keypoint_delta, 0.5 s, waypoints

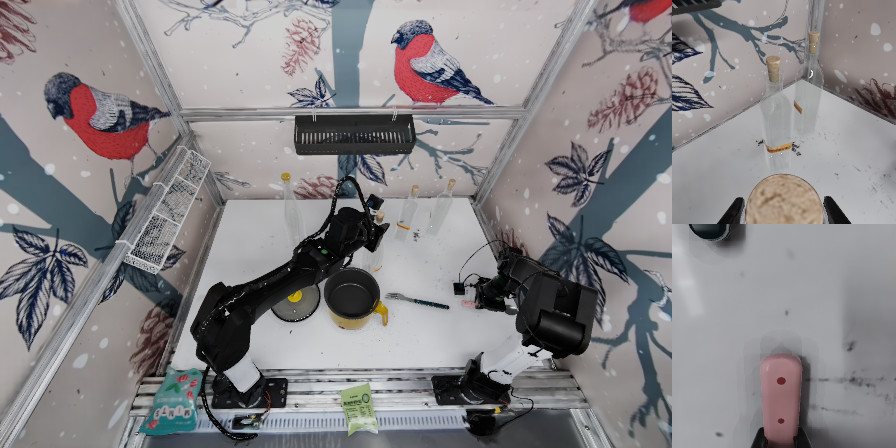R 473 864 373, -8 100 2, 17 0 99, 14. L 125 595 501, 66 29 69, 72 0 -69, 43. Camera 879, 0 77 64, 100 0 0

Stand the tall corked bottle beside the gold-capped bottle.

R502450502499500513495500486 L500496499469500530531500471
